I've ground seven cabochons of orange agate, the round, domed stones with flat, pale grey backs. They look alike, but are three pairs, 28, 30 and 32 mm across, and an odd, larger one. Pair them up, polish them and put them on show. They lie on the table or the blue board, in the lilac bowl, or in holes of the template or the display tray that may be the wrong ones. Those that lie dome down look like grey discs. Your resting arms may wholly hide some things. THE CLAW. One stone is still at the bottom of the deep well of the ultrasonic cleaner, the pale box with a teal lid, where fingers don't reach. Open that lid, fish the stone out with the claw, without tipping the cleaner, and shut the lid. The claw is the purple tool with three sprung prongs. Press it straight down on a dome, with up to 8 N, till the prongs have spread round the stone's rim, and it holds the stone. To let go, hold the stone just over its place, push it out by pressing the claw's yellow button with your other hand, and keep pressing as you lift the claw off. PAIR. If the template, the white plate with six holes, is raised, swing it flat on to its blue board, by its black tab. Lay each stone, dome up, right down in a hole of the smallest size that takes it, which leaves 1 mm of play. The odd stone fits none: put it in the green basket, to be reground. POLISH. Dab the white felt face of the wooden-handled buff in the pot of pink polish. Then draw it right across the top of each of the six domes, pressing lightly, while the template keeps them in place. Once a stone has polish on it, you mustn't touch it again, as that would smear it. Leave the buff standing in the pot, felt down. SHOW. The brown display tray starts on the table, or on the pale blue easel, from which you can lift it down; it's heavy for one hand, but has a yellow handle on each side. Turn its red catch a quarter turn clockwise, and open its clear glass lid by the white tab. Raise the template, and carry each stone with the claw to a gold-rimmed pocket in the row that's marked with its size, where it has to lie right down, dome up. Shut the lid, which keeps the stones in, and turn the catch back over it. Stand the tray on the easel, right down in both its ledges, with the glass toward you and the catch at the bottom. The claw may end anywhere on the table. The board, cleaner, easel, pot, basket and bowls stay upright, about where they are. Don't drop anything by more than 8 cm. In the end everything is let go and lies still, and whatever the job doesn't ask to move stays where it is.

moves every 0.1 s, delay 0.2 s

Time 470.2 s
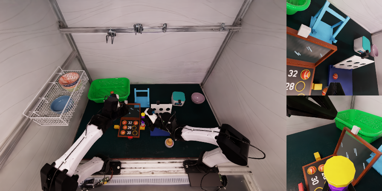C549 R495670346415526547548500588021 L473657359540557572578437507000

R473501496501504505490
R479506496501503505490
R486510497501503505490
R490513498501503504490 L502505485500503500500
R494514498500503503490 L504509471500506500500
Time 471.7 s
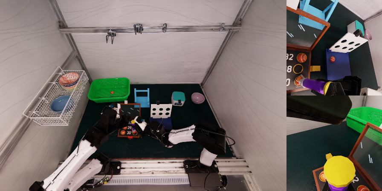C549 R480681339413525544545500589021 L478660341551554567577436493000

R504508500499504500490 L504518496496499502500
R504508500499503500490 L505517498497498501500
R504508501499503500490 L504513499498497500500
R504508501499503499490 L503513500498497500500
R503505501 L503513501498497501500
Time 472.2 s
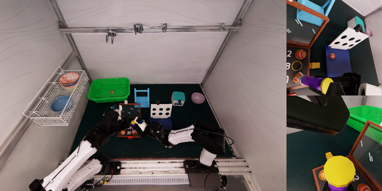C549 R480682339414525544546500589021 L479662340552555566577436492000

L502512501498498501500
L500511500497498501500
L498511499497498501500
L498510498498498501500
L499510498
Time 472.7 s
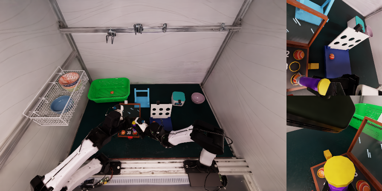C549 R481684339415525546548501588021 L481663341552555566577436493000

L498510498498498501500
L499509498
L499505499
L499503499
L499502500
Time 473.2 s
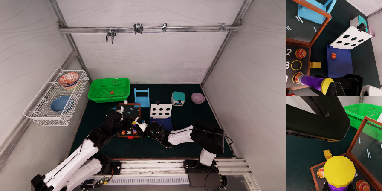C549 R481684339415525546548501588021 L481665341550556566577437495000

hold
hold
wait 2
R499500500500499501490 L503502502501499499500
R499501500 L506504505503498497500
R500504500 L507508503502499498500
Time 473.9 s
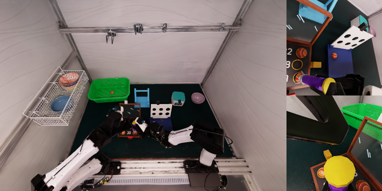C549 R481684339415525546548501588021 L480665341550557566578437496000

R500506500 L506508502501500499500
R500506500 L505506501
R500504500500500500490 L504505500500501500500
L503504499
L502504500
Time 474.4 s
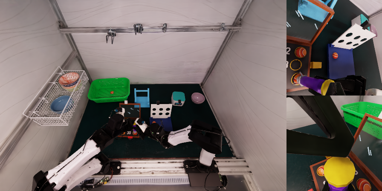C549 R482686339415526546548501588021 L482670341550557566578437496000

L501505500
L501506499500500500500
L500506499
L500506499
L499506498
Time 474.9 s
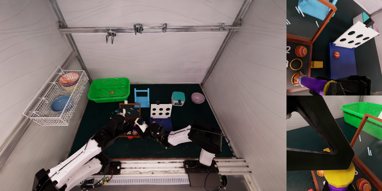C549 R482686339415526546548501588021 L483672341550557565578437496000

L499505498
L499505497
L499505497
L499505497
L498505497
